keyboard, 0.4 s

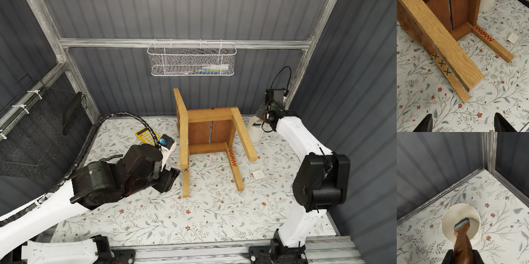R 327 554 644, 28 57 77, 86 21 -47, 18. L -84 514 323, 41 64 64, 84 0 -54, 58. Camera 805, 1 73 68, 100 -2 0

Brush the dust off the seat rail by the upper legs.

R> f27 w4 x18 L> x1
